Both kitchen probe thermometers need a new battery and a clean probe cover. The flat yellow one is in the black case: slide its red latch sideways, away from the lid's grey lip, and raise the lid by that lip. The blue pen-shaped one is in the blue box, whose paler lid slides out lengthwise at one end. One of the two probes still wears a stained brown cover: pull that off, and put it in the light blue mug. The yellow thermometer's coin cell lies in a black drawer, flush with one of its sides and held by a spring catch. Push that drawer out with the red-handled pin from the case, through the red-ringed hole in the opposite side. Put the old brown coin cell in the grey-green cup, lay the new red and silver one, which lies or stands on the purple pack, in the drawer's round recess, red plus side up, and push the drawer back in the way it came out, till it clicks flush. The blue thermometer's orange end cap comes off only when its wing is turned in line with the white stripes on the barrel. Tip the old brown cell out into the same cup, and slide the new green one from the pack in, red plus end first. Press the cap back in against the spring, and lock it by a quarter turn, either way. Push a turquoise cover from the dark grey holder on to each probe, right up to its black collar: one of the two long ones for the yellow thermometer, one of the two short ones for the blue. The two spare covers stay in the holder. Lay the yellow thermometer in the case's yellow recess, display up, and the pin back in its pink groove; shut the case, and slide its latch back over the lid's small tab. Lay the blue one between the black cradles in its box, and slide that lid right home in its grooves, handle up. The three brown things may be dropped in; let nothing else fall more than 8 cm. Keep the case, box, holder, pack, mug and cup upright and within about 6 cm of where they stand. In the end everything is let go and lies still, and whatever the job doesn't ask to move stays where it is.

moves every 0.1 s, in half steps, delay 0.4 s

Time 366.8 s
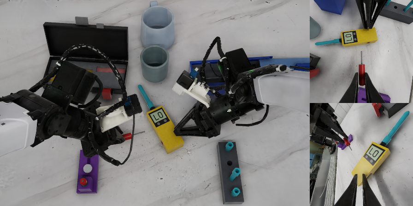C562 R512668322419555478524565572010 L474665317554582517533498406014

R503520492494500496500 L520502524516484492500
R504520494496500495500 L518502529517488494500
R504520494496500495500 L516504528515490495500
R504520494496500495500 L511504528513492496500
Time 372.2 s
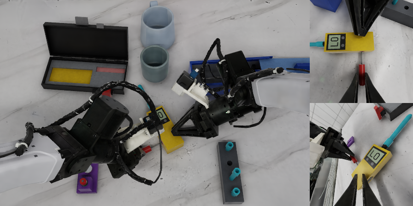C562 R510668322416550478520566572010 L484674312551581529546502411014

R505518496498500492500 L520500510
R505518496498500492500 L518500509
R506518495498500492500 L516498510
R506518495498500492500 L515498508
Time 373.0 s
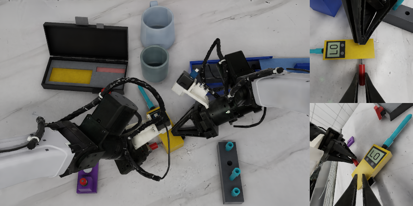C562 R510668322416550478520566572010 L488674314552581529546502411014

R506518495498500492500
R506518495498500492500
R506518495498500492500
R506518495498500492500
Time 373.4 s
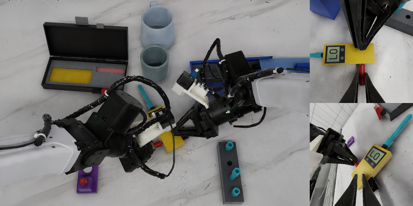C562 R510668322416550478520566572010 L490674315552581529546502411014

R506518495498500492500
R506518495498500492500
R506518495498500492500 L480500490
R506518495498500492500 L461500479
R506518495498500492500 L442502466
R505518496498500492500 L427500455496502502500
R506518495498500492500 L430476460496506502500
R506518495498500492500 L438452463496510502500
R504500498504500494500 L450446497498518501500
R503482501509500496500 L457456521497526504500
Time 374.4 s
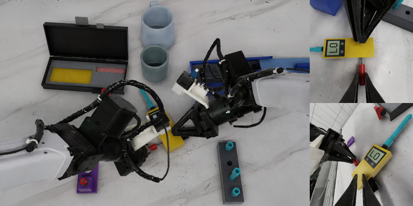C562 R510668322416550478520566572010 L486675312551580530548502412014

R504470503513500498500 L466472536495530504500
R504454503513500498500 L472480542495534504500
R502440504511502499500 L473488540495536503500
R500426504512500503500 L473488540495536503500
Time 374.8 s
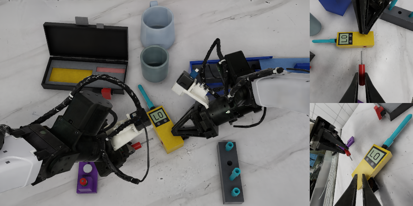C562 R510668322416550478520566572010 L478667313552580531547504412014

R498430505512500507500 L472488544494536501500
R497440508512498507500 L475488545496536500500
R495452507512498507500 L476490543493536499500
R497458508519490507500 L473496542493536499500
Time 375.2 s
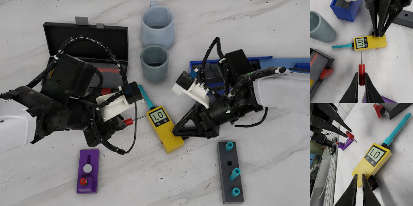C562 R511667321418554479523564573010 L473662326553580528538506408014

R500460509526482508500 L473500542492536497500
R500460509530476508500 L473504540492534497500
R502468508530474508500 L472510538492534497500
R506480504529472504500 L472512538492534497500
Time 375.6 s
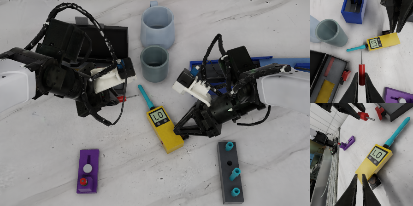C562 R512665321419555479524564573010 L470659341555580523527509404014

R507488501526474503500 L474514533489532496500
R508488503528470502509 L474516533489530496500
R509486505530468503509 L474516533488530494500
R507484505524474504505 L482514513488526494500
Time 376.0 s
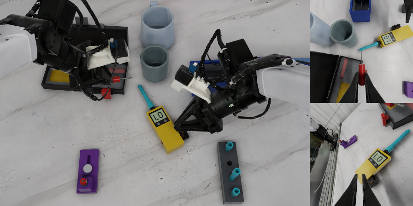C562 R512662322420556478517555582010 L466658353556581518517511402014

R510484502526472503506 L482520509488522494500
R509484500524472504506 L484522503486520494500
R508484503524474504500 L489520510489518492500
R506484504521476503507 L489532496488514493500
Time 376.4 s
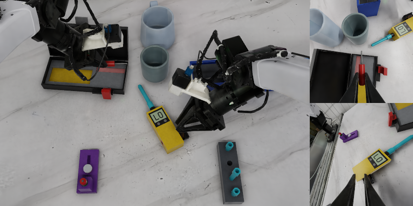C562 R512663323425561474504544590018 L462660369557581513504514401014

R505486502520478504507 L493538477486510494500
R504484503517480503500 L499536474486508494500
R503484501515484504500 L500532478488506493500
R502482499513486505500 L500534478489506492500
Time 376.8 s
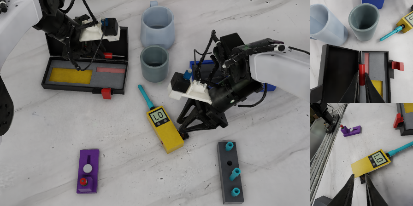C562 R514663324430565471492533594025 L460663377557582510496515401014

R500482500509490505500 L501528479489504492500
R501482502515482504506 L500522476487504491500
R503484505523474502506 L500516476487504491500
R504486505529466501509 L500516473487504491500
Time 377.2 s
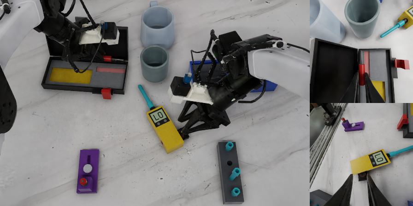C562 R514664325433568470484527595030 L459666377557582508494514401014

R506488504531464501506 L500512476487502491500
R507488501529464501508 L500510476488502493500
R507488501527466500505 L500510476488502493500
R504486500517478503500 L500510476488502493500
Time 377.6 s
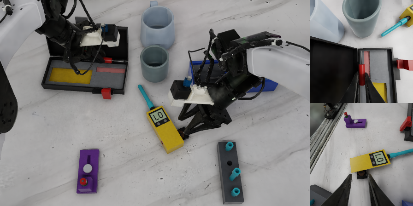C562 R515664325437571470475518595037 L459668377557582508494514401014

R500484500509488505500 L500512476488502493500
R499484498503494505500 L499512479490502494500
R497482499 L501510484492502497500
R497482499 L501504493
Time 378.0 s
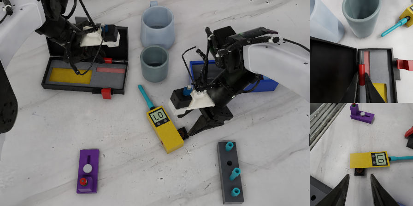C562 R516664326443577470460505591046 L459668377557582507494514401014

R496480500
R496482500 L502494504
R497484499 L503492505
R497486499 L502490508
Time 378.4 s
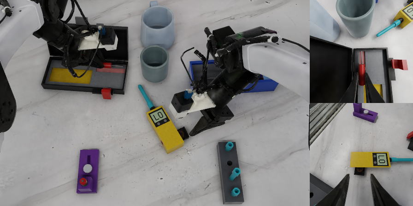C562 R516665326444577470456503590046 L459670374560580503493509401014

R496488500 L501492506
R496490502 L503492505
R498492501
R499492503
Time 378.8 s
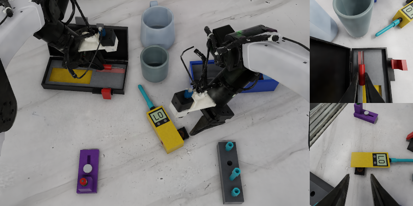C562 R516664326444577469455503589046 L459671373560580502493507401014

R499494503
R499494503
R499494503
R501494502
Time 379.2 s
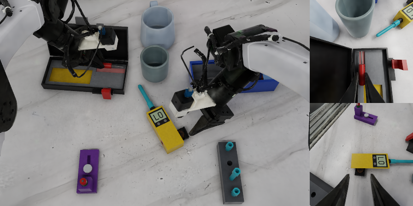C562 R516663326443576469455503589046 L459670374560580503493508401014

R501494502
R501496502
hold
hold
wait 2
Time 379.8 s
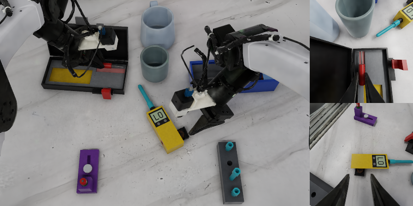C562 R515663326443576469455503589046 L459670374560580503493508401014

R497508499495500513500 L501508502
R495516498489500528500 L501516502502498499500
R494530496482500537500 L501516502
R497548495475500541500 L499516498
R497554488476500529500 L502508499
R498552486480500523500 L501512497
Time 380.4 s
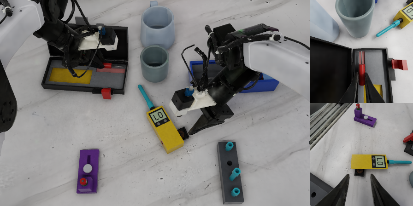C562 R515662326442575469455502589046 L459670374560580503493508401014

R498538486485500516500 L501516497
R499540489486500513500 L500520496
R500546487488498508500 L500516496
R503550488488500503500 L500512496
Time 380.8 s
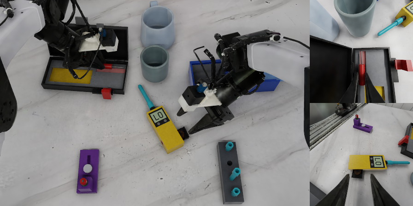C562 R515665327429561465456500590046 L459672374560580504493510401014

R504548489489500501500 L500508496
R504548489491500500500 L500508496
R505546487490500498500 L499508494
R505540487490500498500 L499508494
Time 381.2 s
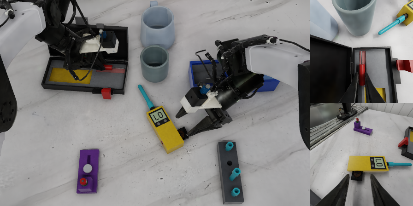C562 R514667327425556464456499590046 L459673374560580504493510401014

R505536487490500498500 L500504496
R505534487488500499500
R505534487488500499495
R505534487488500499495
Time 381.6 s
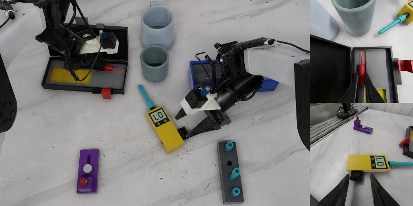C562 R514669327425555464456499590046 L459674374560580504493509401014

R506528488490500498490
R503516492495500498490
R502512495498500496490
R501510497499500498490
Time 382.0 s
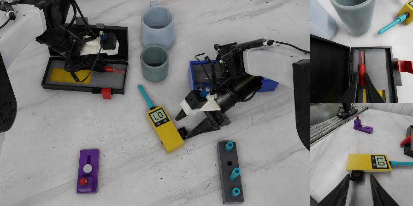C562 R514670327425555463455499590044 L459674374560580503494509401014

R502508499501500497490
R503508501503500496490
R501508502503500496490
R504508503503498496490
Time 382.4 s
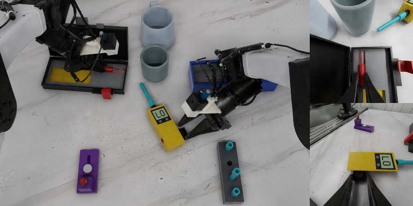C562 R515672325424553462456503590029 L459674374560580504494509401014

R504508503503498496492
R504508503503498496494
R502508504503498496495
R504508503
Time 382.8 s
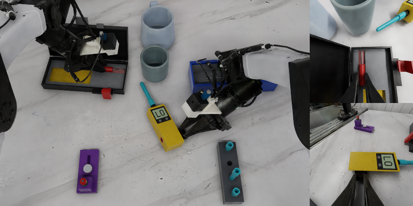C562 R515672325424552461457504590015 L459674374560580504494509401014

R502506504
R502506504
R502504504
R502504504
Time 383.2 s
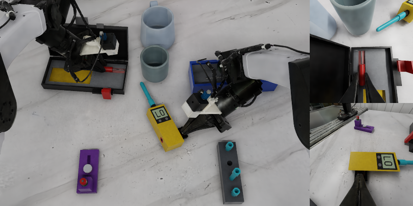C562 R515672325424552461457504590000 L459674374560580504494509401014

R502504504
R502506504
R502506504
R502504504
R502504504
R502504504
R502504504
R502504504
R502500504 L500500500500500500517
R502494504 L500500500500500500517
R502490504 L499500498498500501510
R502484504 L499502498
R501480502 L499488498
R500478500 L499476498
